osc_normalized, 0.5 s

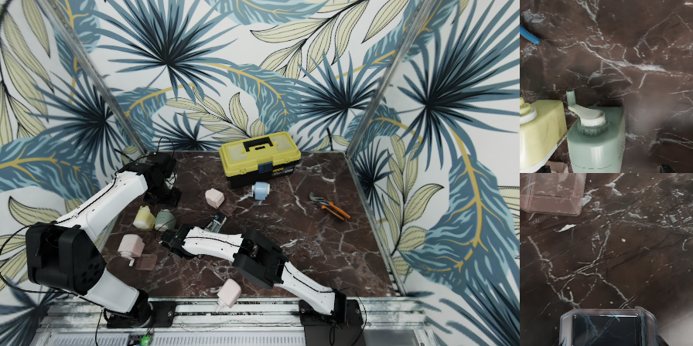R 247 93 24, 51 -28 -81, -51 -86 -2, 53. L 340 281 137, 17 19 -97, -6 -98 -20, 67. Camera -42 -63 801, 62 -2 -78, -1 -100 1

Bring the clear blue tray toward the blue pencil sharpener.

[0.001, 0.040, 0.157, 0.105, 0.090, 0.244, -0.54, 0.000, 0.000, 0.000, 0.000, 0.000, 0.000, -0.46]
